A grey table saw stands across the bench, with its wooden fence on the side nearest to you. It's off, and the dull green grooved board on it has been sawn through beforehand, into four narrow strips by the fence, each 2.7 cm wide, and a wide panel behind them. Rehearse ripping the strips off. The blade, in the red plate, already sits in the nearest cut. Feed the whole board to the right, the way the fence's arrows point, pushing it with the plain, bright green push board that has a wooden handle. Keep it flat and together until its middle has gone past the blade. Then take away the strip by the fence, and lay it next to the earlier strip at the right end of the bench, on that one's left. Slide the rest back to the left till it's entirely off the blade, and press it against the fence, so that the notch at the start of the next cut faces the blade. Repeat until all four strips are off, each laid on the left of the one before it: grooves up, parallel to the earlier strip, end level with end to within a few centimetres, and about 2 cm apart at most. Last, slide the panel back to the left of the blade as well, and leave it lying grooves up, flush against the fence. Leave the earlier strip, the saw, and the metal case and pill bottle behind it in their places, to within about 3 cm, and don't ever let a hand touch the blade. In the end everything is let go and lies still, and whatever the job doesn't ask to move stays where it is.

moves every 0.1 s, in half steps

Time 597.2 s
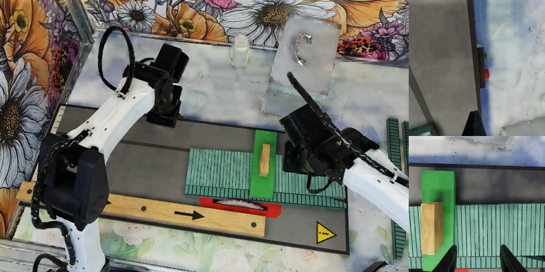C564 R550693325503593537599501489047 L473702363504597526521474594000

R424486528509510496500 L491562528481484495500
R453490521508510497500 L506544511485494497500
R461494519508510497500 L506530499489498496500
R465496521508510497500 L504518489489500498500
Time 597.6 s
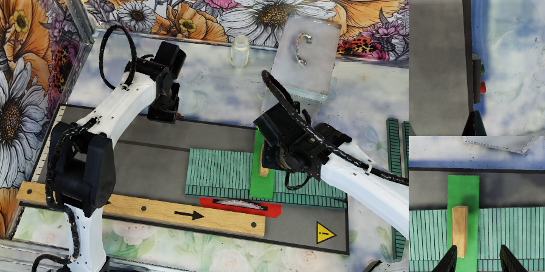C564 R540692327504592539599501488047 L472707367504597523516477596000

R460496524508508497500 L504516489491500497500
R461498521508506499500 L502516489491500497500
R477506516506506497500 L502516489491500497500
R488510514506506497500 L500516490492500499500
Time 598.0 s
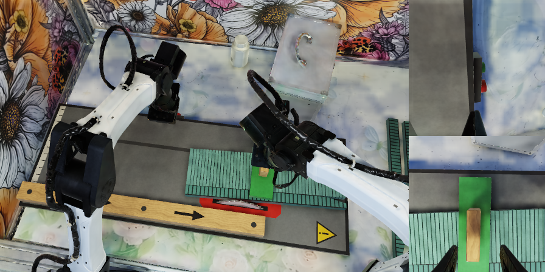C564 R536693329504592539599501487047 L473707366505597522516478596000

R493512516506506497500 L501514492492500499500
R492516514506504497500 L499510494
R494520511504504497500
R495526507503504495500 L498496502
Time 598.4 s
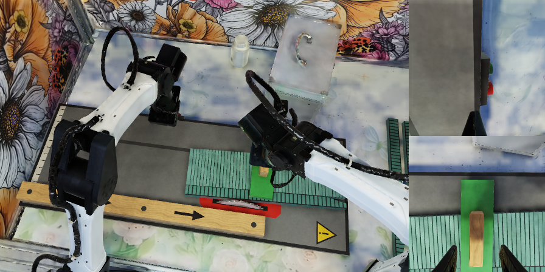C564 R535694330504591541599502486047 L473709365505598518516481597000

R497526507501504496500 L498496502
R497520507501504496500 L498496502
R497514507
R499510506
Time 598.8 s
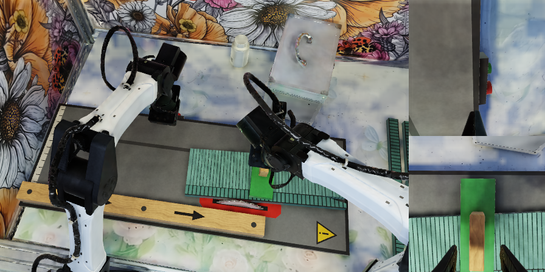C564 R535696330504591540599502486047 L473709365505598519516481597000

R499510504
R501510504501502496500
R501510504
R501510504
R500506502
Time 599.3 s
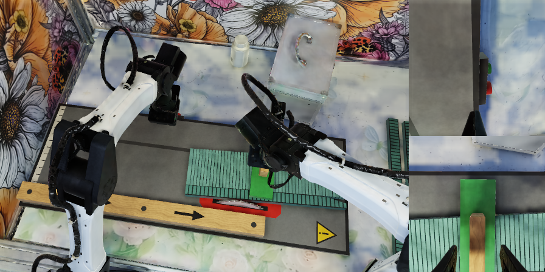C564 R534697330505591541599501486047 L473709365505598519516481597000

hold
hold
hold
hold
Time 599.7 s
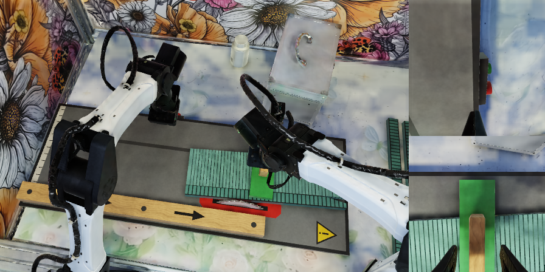C564 R535697330506591541599500485047 L473709365505598519516481597000

R496514503502500500500
R494526503
R494540501
R492544501
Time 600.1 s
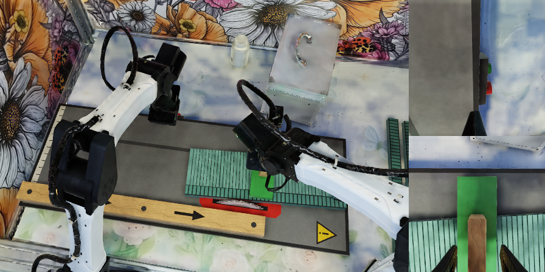C564 R534702330507591541599499485047 L473709365505598519516481597000

R494538503
R494532503
R495516505
R495506505
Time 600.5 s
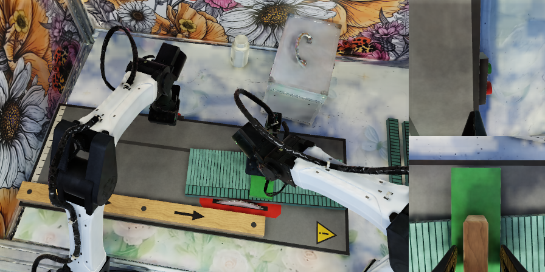C564 R535707330507591541599499485047 L473709365505598519516481597000

R495498507500500502492
R497498505500500502492
hold
R498498502
